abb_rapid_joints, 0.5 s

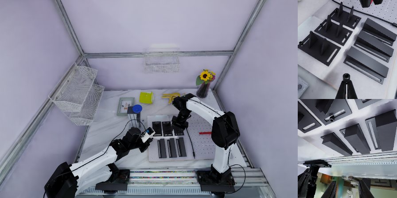R joints 29 111 92 -87 -31 47, 230 -79 141, -45 34 -83, -43 -90 -13, 30. L joints -42 55 23 -7 13 8, 187 78 113, 39 -68 -62, -85 -53 4, 3. Camera -117 64 879, 65 3 -76, 2 -100 -3
T_ROB_R: MoveAbsJ [28.6,111.4,92.5,-86.6,-30.8,47.1], vmax, fine, tool0;
T_ROB_R: g_MoveTo 30.4;
T_ROB_L: MoveAbsJ [-41.8,54.9,22.6,-7.4,13.4,8.5], vmax, fine, tool0;
T_ROB_L: g_MoveTo 3.1;

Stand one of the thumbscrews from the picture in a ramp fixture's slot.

T_ROB_R: MoveAbsJ [34.1,108.2,92.1,-76.3,-36.9,79.1], vmax, fine, tool0;
T_ROB_R: g_MoveTo 30.9;
T_ROB_L: MoveAbsJ [-44.5,63.6,20.2,11.6,12.8,8.0], vmax, fine, tool0;
T_ROB_L: g_MoveTo 0.0;
